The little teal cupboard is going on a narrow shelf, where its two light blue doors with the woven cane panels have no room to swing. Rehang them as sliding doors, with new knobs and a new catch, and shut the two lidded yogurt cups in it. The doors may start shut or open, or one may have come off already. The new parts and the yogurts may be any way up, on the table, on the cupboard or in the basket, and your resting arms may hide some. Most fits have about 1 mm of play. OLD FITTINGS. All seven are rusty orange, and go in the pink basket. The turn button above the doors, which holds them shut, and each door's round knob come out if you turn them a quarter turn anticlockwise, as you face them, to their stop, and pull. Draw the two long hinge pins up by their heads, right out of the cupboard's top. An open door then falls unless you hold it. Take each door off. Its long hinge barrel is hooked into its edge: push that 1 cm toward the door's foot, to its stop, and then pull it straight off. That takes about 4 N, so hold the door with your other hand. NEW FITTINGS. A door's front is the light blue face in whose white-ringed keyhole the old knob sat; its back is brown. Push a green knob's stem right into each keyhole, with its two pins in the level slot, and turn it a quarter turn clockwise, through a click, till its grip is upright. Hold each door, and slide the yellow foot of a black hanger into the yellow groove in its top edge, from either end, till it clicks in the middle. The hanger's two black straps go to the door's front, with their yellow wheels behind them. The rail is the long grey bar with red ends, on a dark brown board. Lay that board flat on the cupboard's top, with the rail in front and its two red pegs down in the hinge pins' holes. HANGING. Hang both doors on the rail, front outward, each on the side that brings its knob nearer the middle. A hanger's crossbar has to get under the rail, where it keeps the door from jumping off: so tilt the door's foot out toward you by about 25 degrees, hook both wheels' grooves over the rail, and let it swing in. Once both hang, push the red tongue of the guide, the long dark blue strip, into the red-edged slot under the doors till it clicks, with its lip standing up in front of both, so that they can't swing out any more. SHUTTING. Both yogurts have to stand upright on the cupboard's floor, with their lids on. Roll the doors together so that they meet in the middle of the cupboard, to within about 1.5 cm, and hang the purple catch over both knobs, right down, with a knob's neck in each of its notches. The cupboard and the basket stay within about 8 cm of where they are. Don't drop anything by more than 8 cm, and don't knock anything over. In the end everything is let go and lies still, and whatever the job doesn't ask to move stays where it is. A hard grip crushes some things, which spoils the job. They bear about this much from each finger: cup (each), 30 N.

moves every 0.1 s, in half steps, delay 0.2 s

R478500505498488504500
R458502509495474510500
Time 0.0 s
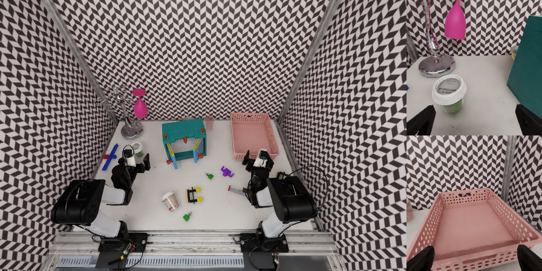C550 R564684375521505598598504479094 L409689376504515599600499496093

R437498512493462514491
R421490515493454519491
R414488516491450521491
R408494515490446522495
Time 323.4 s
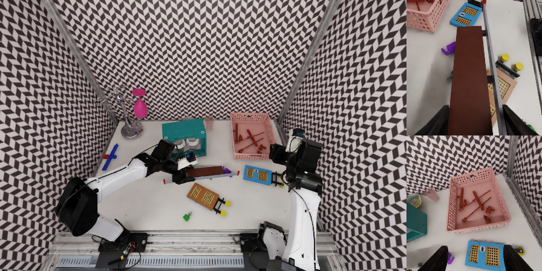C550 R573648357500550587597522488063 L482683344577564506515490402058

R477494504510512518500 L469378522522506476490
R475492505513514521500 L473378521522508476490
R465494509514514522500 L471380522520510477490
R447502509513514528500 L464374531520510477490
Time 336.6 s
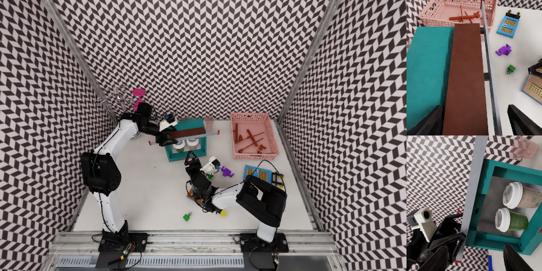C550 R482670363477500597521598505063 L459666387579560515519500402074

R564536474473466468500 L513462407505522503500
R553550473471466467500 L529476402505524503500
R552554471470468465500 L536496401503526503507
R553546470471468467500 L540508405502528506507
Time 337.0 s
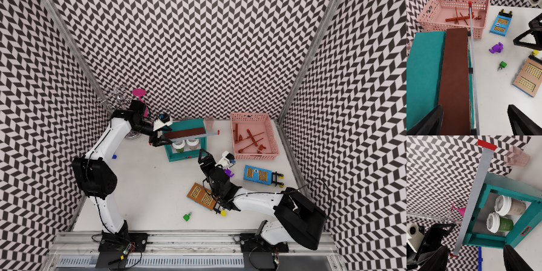C550 R496666362466510594530595501063 L456659379578561513514502401074

R554538467474468470500 L535518409501526507500
R557538465475468471500 L535524415502526509500
R557540465475468471500 L536526416505526509500
R554536465475468471500 L536528425508526509500
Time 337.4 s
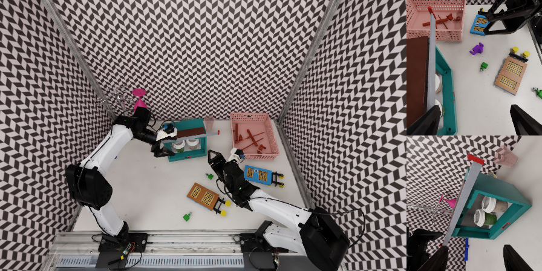C550 R506667360458523588542591496063 L462660364578563502501502400080

R552530466478468474500 L537538432508526509506
R549516468481468477500 L536546440509526508506
R551502470483468480500 L537552445508528509500
R552494474486472483500 L538560452508528509500
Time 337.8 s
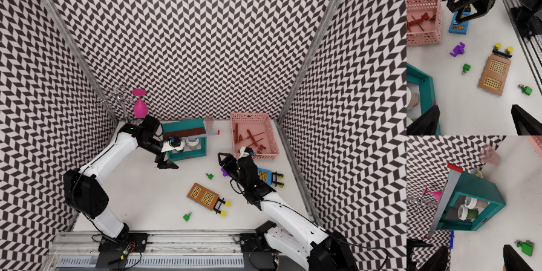C550 R517671359454537581553584492063 L469666351575566492487502401084

R554490480489476483500 L539562459509528508500
R554488483490480485500 L537572463509526508500
R533492483492482488500 L526554478508520506500
R508498482495484494500 L527562485505518506506
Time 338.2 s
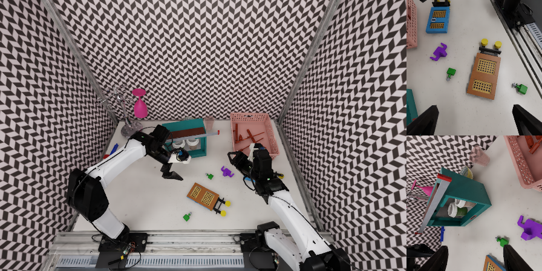C550 R529669359453546575561578490063 L475675342570569482473502404086

R493506480496486498500 L529572488504520507506
R491502484497492500500 L530588482499522511500
R495498488 L523578483498518510500
R495496491 L518564490499516508500
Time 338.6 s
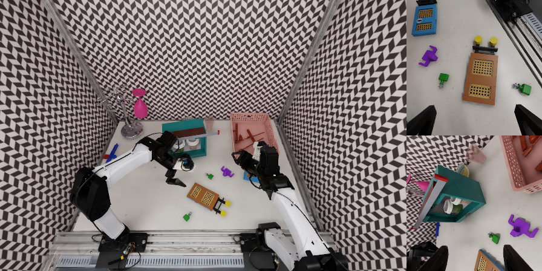C550 R532669358451550571565576491063 L479683338567571478464505407091

R496494493 L513554494500514506500
R498492494 L515552495500512506500
R499492496 L512552492498512507500
R497494497 L509546492498510507500
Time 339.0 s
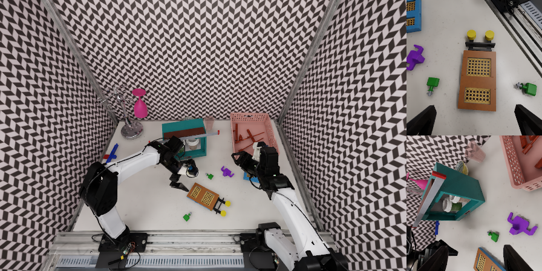C550 R532669357451551571565575491063 L482691337563573473458503409091

R499496498 L506542492498510507500
L506540492495508507500
L505540490495508507500
L505540490495508507500
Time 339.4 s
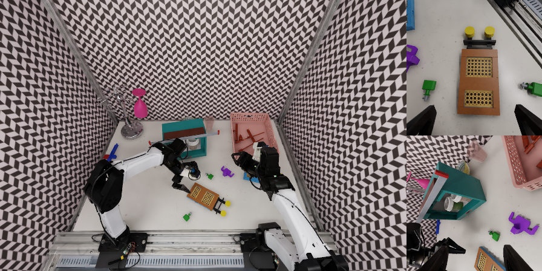C550 R532668356450550571565576492063 L483695336562573472455503411091

L505536490495508507500
L502530490495506507500
L499526490495506507500
L499522493497504505500
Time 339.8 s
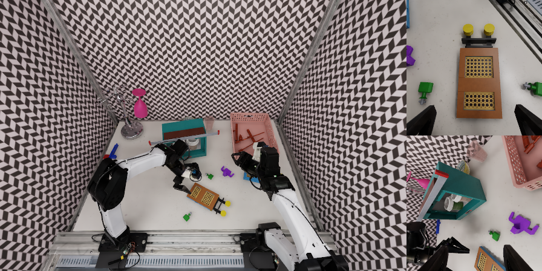C550 R532668356450550571565576492063 L484698336561574470453503412091

L499522493497504505500
L498520491497504505500
L498522491495504507500
L498518491495504507500
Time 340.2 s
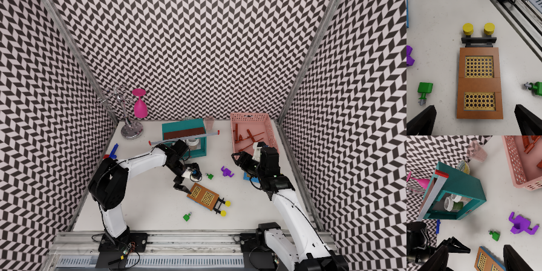C550 R532668356450550571565576492063 L484698336560574470453503412091

L498514494495502504500
L500504497
L499496498
L499496498
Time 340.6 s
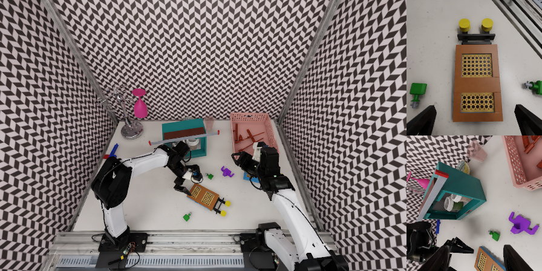C550 R532668356450550571565576492063 L485701336558575468451501413091

hold
hold
L501496502
L501496502
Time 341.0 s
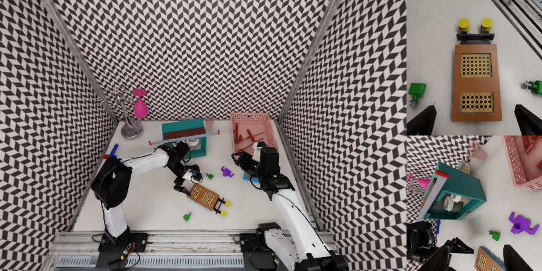C550 R532668356450550571565576492063 L484701335558575468451500413091

L501496502
L501496502
L501496502
L512508498
L520520493503500500500
L528534487
L531548481
L527554482
L524556488
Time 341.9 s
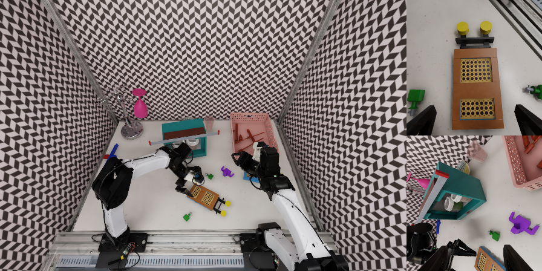C550 R532668356450550571565576492063 L487702333558575467450502414091

L516540497
L514536501
L513534500
L509532498
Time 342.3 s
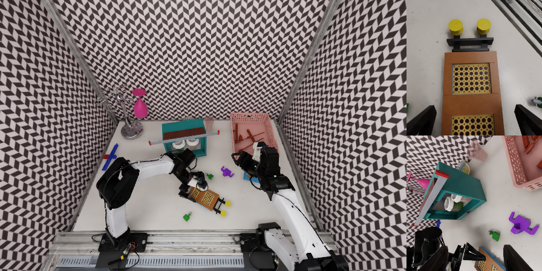C550 R532668356450550571565576492063 L490708330558575467449500414091

L505526496
L501520502
L500516503
L498516501
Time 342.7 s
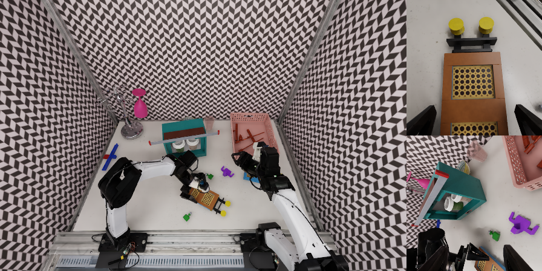C550 R532668356450550571565576492063 L492710330558575467450501413091

L502522499
L503524495
L505520493
L508516494
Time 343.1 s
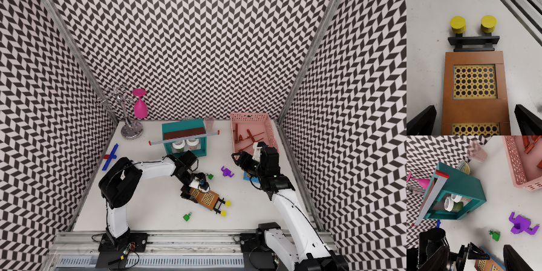C550 R532668356450550571565576492063 L492712330558575468451501413091

L510514497
L509514498
L509514498
L509514498
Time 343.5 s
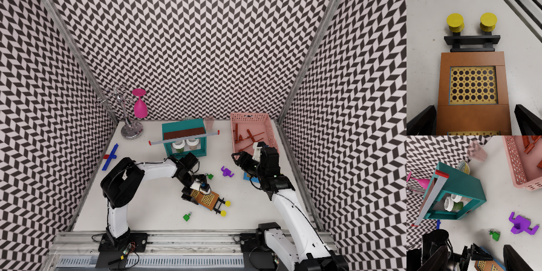C550 R532668356450550571565576492063 L493714329558575468451501413091

L506512498
L503508497
L500506500
L500504500
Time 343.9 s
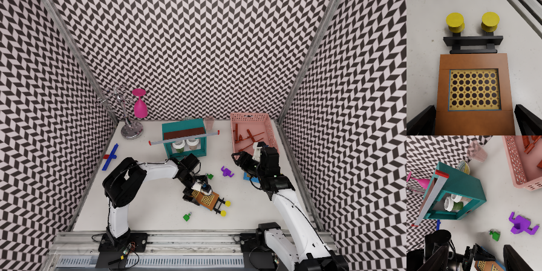C550 R532668356450550571565576492063 L494715329558575468451501413091

L500504500
L500504500
L500504500
L499504498
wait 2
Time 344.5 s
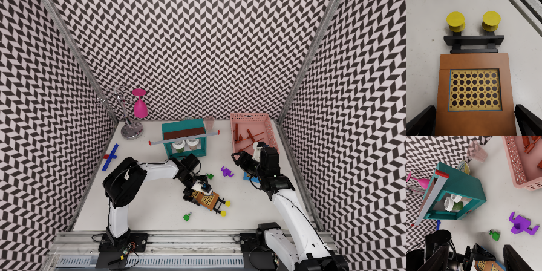C550 R532668356450550571565576492063 L494715329558575468451501413091

hold
hold
L500500500500500500460
L500500500500500500460
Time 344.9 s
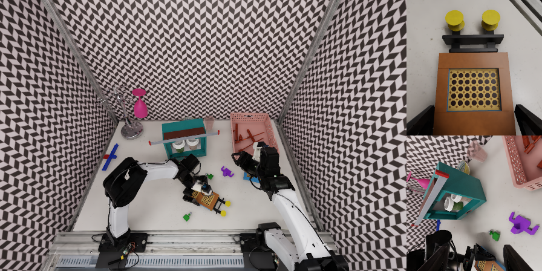C550 R532668356450550571565576492063 L494716329557575468451500413091

L500500500498500501460
L500500500498500501460
L500500500498500501460
hold
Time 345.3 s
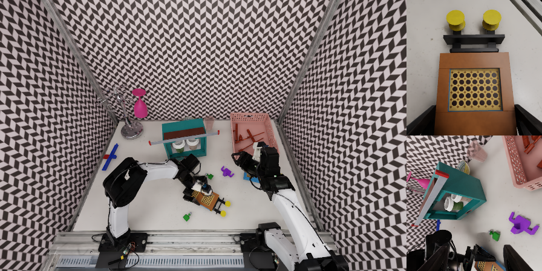C550 R532668356450550571565576492063 L494716329557575468451501413086

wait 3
L499474498
L497448497498502501490
L486430496496488501490
L479412497493476498490
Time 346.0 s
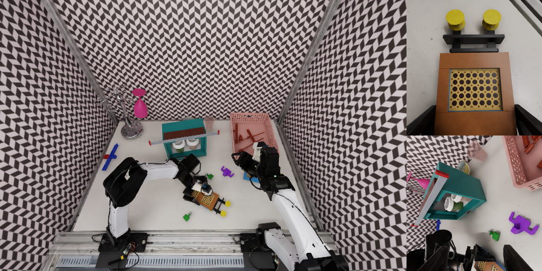C550 R532668356450550571565576492063 L494716328557576468451499413086

L470424499492462491490
L463444500491454487490
L460468500488448486490
L465476506487446485490
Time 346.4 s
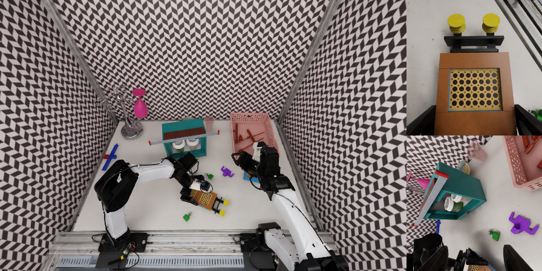C550 R532668356450550571565576492063 L490709326557576469460492408086

L477468510486446480490
L483458514488448476490
L490452519486448475490
L494450518485450473490
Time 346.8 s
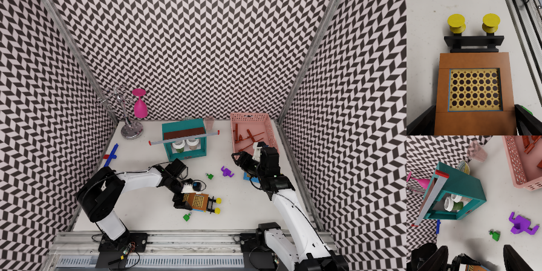C550 R532668356450550571565576492063 L481711322562574476486481403086

L499446517484450472490
L501444517482452470490
L507438518481454466490
L510436521481454466490
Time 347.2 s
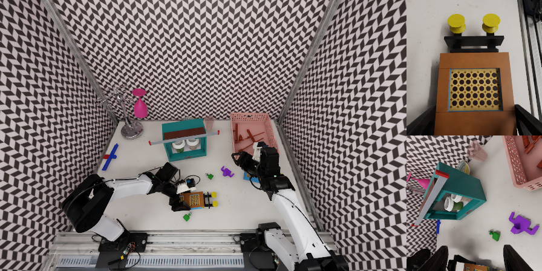C550 R532668356450550571565576492063 L477710321569571486511471405086

L514432522480456464490
L517428523479458463490
L521426524479458460490
L522424526479460460490
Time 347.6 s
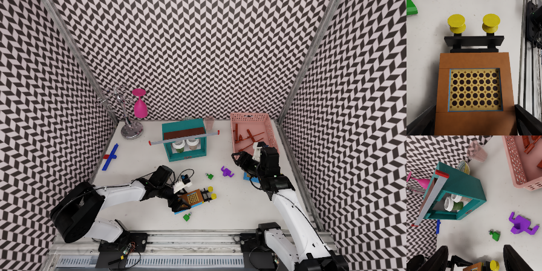C550 R532668356450550571565576492063 L476707321576565494530457415086

L525422529479462460490
L529418531478464459490
L530416532479464457490
L532416531478466456490
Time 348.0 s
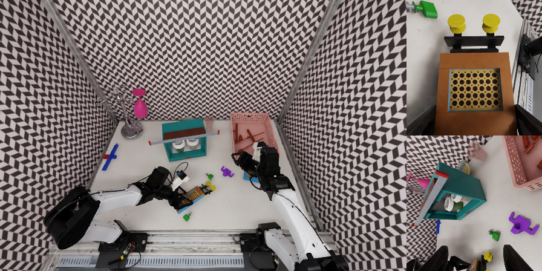C550 R532668356450550571565576492063 L478704323582557501543440432086

R490502498496494511500 L534412534479468454490
R480504496493490522500 L538406538481470453490
R471508493490486532509 L539404540480472452490
R467514492488482539509 L541408541478472453490
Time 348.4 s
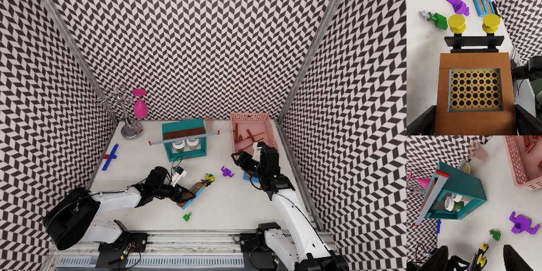C550 R531668356448549570564577493063 L481699327588548508546424453086

R464522486485480541510 L542412543477474454490
R463528484482480544505 L542410543478474453490
R460524481484478546508 L543404550478474450490
R459520483485478547505 L545396556480476449490
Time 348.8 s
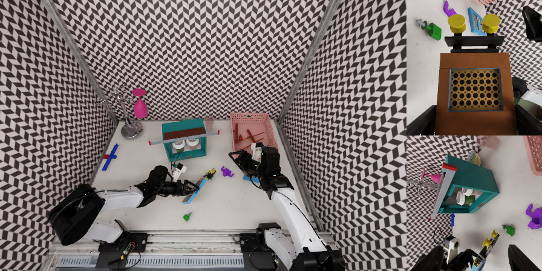C550 R527668356436542564550586493075 L485694330592537513539411476086

R460516481486478546507 L548390562481478447490
R462512483488478547505 L549386563482478445490
R464508483490478543508 L547388558486482446490
R470504483493480538505 L539396551488484449490
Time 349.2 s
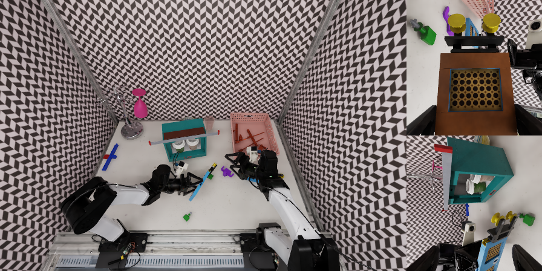C550 R522671354423532555531594489084 L491691336594528517528404500086

R474500485496484532500 L532400544494488456490
R483498486497488524500 L521406534502490462490
R485506486494490518500 L518412530507492465490
R488514486493490514500 L516420528511494470490
